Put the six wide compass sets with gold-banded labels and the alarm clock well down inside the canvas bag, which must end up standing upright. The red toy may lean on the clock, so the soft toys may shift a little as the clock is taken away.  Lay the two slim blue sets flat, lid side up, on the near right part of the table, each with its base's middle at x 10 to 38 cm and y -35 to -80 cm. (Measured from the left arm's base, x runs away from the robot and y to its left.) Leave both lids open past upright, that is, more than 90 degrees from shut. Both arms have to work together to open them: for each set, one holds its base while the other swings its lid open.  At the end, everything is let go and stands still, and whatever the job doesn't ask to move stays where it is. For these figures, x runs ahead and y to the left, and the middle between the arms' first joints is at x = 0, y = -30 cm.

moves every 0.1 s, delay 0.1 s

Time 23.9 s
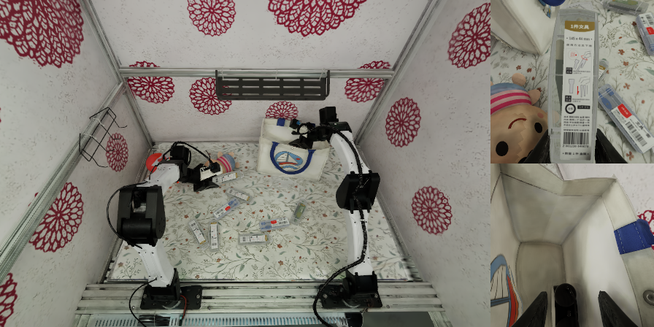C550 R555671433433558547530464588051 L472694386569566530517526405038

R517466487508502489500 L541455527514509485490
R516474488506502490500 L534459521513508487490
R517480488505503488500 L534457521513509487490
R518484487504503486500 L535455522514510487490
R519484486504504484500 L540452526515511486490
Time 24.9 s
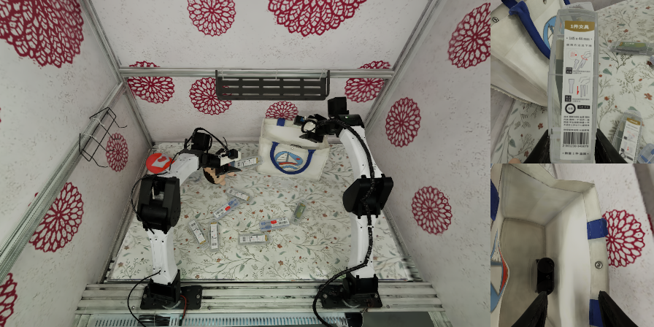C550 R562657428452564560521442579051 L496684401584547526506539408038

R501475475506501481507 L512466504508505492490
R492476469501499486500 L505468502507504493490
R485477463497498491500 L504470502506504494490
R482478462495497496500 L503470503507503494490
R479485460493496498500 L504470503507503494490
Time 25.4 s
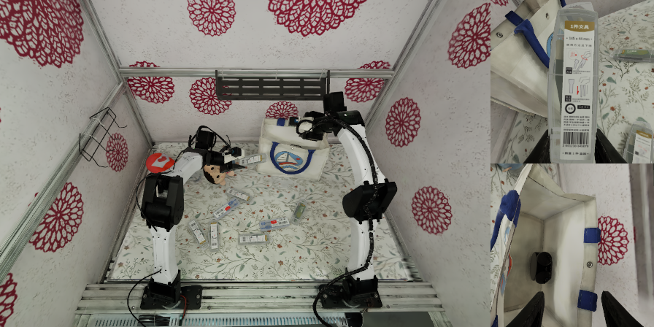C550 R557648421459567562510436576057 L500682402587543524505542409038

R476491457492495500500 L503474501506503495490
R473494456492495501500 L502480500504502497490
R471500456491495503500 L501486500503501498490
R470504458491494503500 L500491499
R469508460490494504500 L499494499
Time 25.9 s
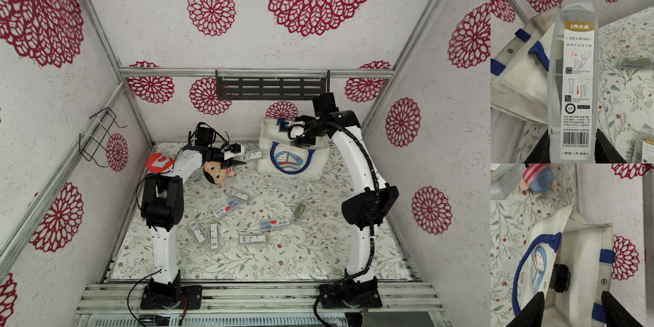C550 R545647408455571554504441581057 L501677403589538523504545411038

R478505471493496504500 L499495499
R475504474493496505500 L499495499
R473503476494496505500 L499495499
R471502476494495505500 L499497499
R472502475494495505500
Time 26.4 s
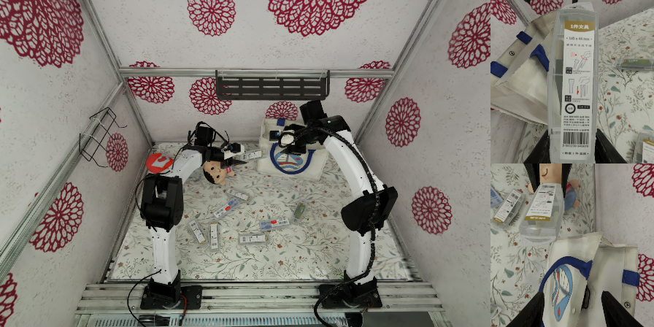C550 R534651400449574544500449586057 L501675402590537524504546411038

R477500481495497505500 L499502500
R482500487495498504500 L499504500
R485499490496499504500 L499504500
R487499492496499503500 L499504500
R488503494495499503500 L499504500
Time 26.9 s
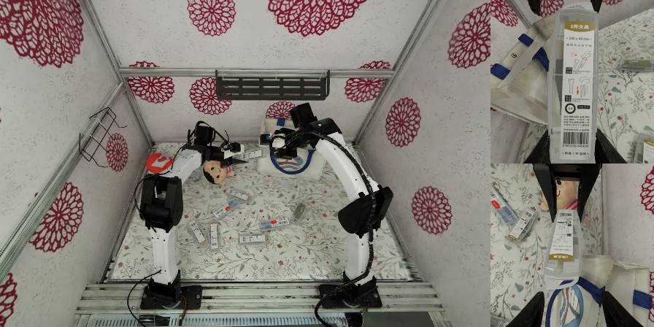C550 R526652396445574539498452588057 L501674402590537524504547412038

R488505495495499502500 L499504500
R489510495494499502500 L499504500
R489513495493498501500 L499504500
R490513495493498501500 L499503501
R493511496494499500500 L499502501
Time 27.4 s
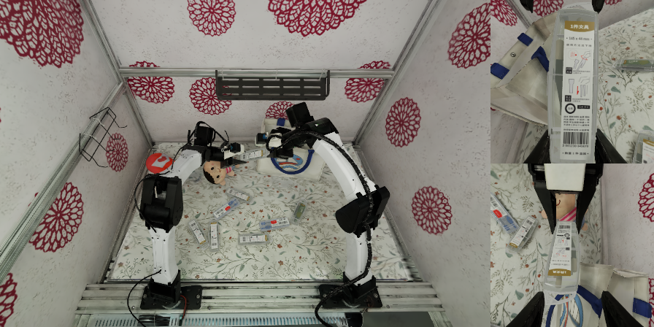C550 R522650395442572538498452588057 L501675402590537524504546411038

R497511494494500500500 L500502501
R498509493494500500500 L499502501
R499509494495500500500 L499502501
R499509494495500500500 L500502501
R499509494495499499500 L500502501
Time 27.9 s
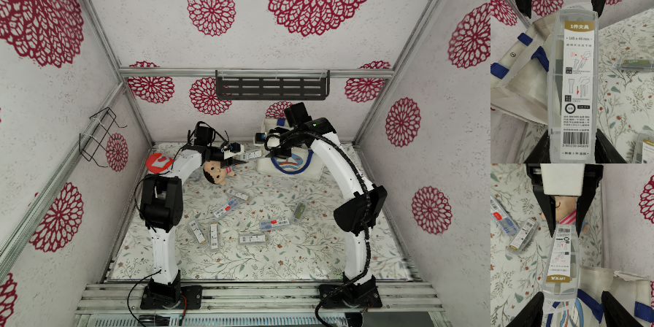C550 R521651396442572537498453588057 L501675402590537524504546411038

R499509494495499499500 L500502501
R500508495496499499500
R500506497
R500504499
R500503500
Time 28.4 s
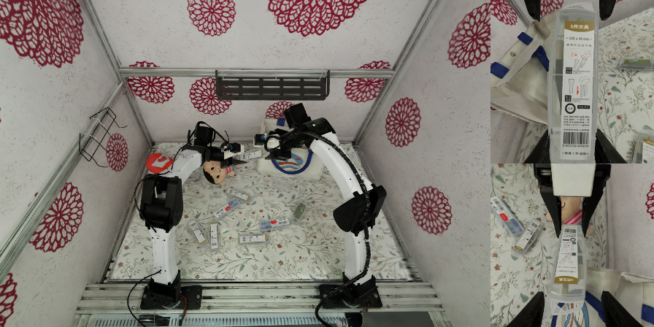C550 R520652394442573535497456590057 L501675402589538524505546411038

R500503500
R500502500
hold
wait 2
R496503500501502501500
R492505499503503501500
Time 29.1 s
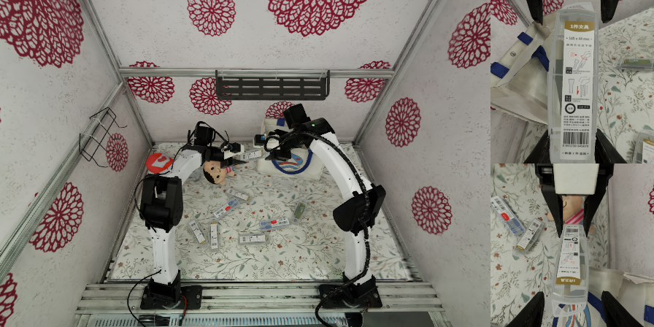C550 R520654394442574533497457590057 L501675402589538524505546411038

R488507503504503502500
R487495509508503503500
R490485506508502503500
R494482504508502502500 L501498501
R498483503507501502500
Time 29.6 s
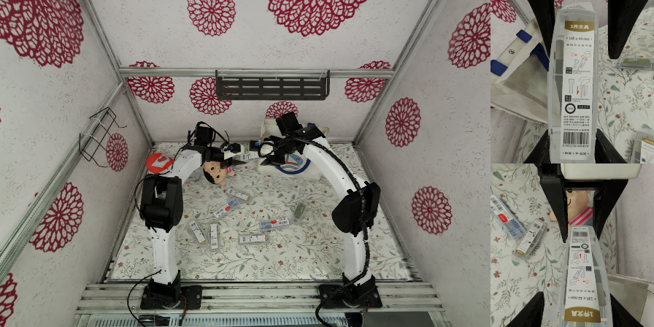C550 R516662395443575533499459591057 L501675402589538524505545411038

R500484502506501502500
R501483501505501501460
R502482501505501501460
R502485496502500501460
R502486495502500501460
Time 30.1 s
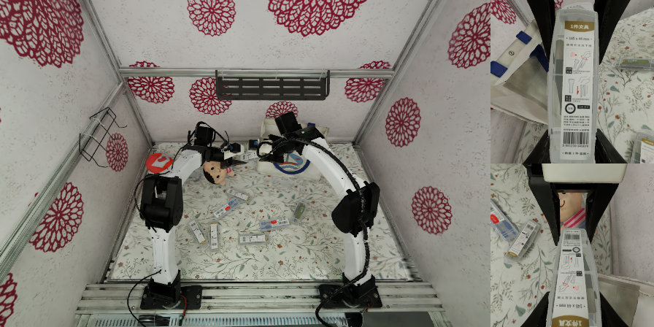C550 R516661397443573536500456590040 L501675402589538524504545411038

R501487495502500501460
R501488496 L499500502
R500490497 L497502502
R498492497 L496504502500498502522
R498493497 L496505502499498502522
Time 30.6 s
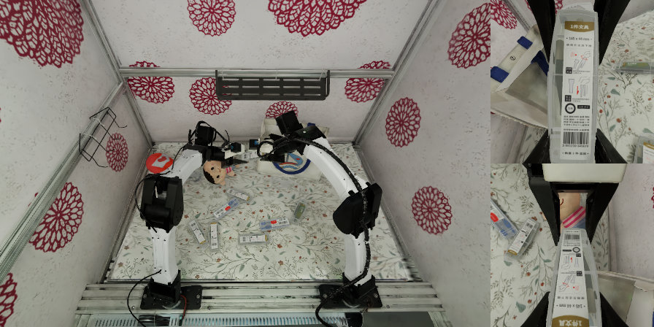C550 R517660396444574538500455589040 L502674402590536523504546411038

R498493498 L496505502499498502520
R498498503 L498504499
R499506507 L501503497
R499510508 L503503496
R499510508 L502502496
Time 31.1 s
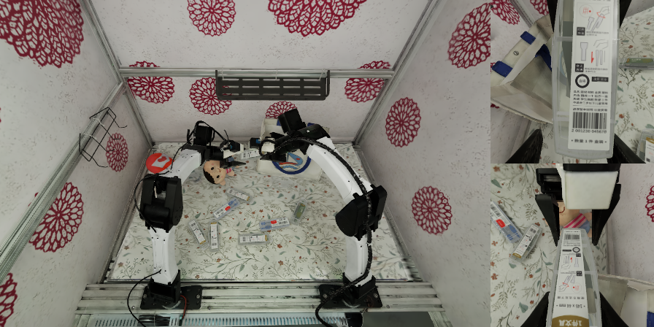C550 R516655394441572537500454589040 L500674403589537526506547412058

R499510508 L502502496
R499510508 L490497494
R500510507 L479492491
R506498502 L466486489500500500500
R512484497 L458477487501499499500
R512481496 L469474487503500498500
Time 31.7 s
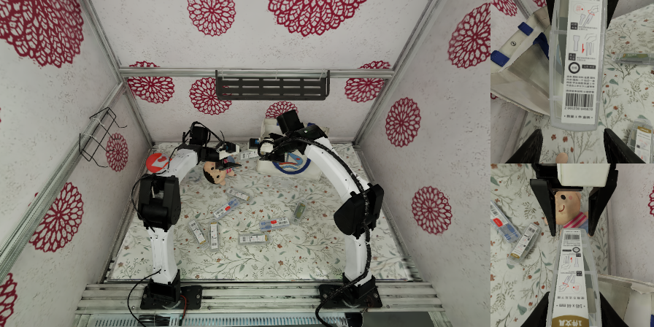C550 R516656395441572537500454589040 L494677403588541526506543410058

R519477499504502498490 L471470482504498498500
R527477504507504496490 L471471478504495499500
R532474506509504495490 L468474476503493500500
R533461510513504496490 L462474480504490500500
R530451510516503497490 L460475482505489501500
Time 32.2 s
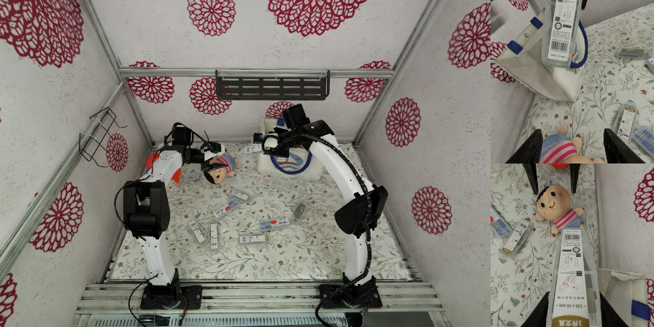C550 R520650398443570543502449586040 L480671398585541533513544411058

R528447511518503497490 L461480483504488502500
R529456514517504497490 L460480484504487503500
R531467518515504497490 L459480484504486504500
R532475521513505498490 L460481484504486503500
R533479526512505499490 L460482483503486503500
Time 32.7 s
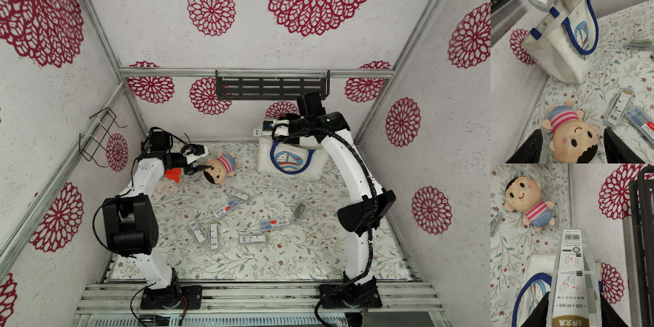C550 R529636404446561558504433575040 L464666392577542548526547416058

R531483528511504500490 L463484484502487503500
R527489528510504500490 L467486485502488502500
R521496524507502499490 L474488486501491502500
R515502519504501499490 L480491487501492501500
R512504515 L484491489501494501500
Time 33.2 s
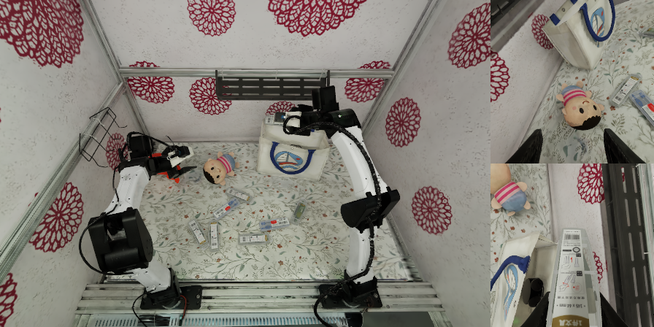C550 R540632413450555567509426567040 L450662388567543560537550422058

R510504512501499500490 L486492489501495501500
R510502510 L488491491501495501500
R509501508 L490491491501496501500
R508503506 L491491491501496501500
R507503506500499501490 L491491491501496501500
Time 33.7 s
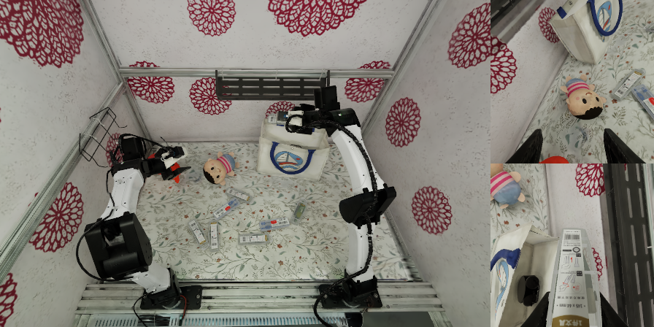C550 R543634417451555568509426566040 L445661387563544564541551424058

R507504507 L491492491501496501500
R506503506 L493492491501497501500
R505500504 L496493492
R504497502 L498494493
R503496501 L499494494
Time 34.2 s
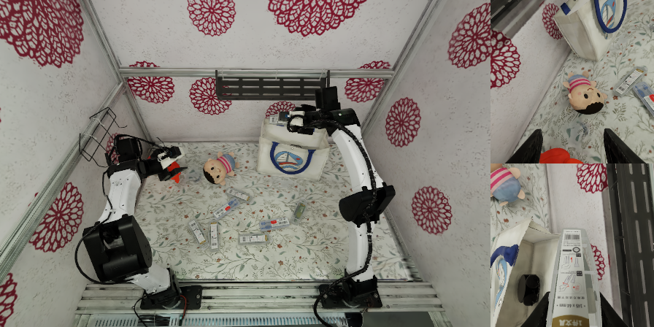C550 R544636419451556567509427567040 L442660386561545565543550425058

R503497501 L499493494
R503497501 L499494495
R503497501 L500496497
R502498501
L500502500
